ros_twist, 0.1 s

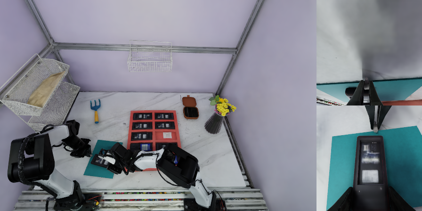R 187 189 20, 14 68 -72, 98 -21 -1, 55. L 230 328 19, -6 -25 -97, 98 -19 -1, 9. Camera -98 -54 862, 65 0 -76, 3 -100 3

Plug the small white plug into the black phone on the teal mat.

right_twist: {linear: {x: 0.000, y: 0.000, z: 0.000}, angular: {x: 0.00, y: 0.00, z: 0.00}}
right_gripper: {position: 0.040}
left_twist: {linear: {x: -0.031, y: 0.001, z: -0.005}, angular: {x: 0.00, y: 0.00, z: 0.00}}
left_gripper: {position: 0.000}
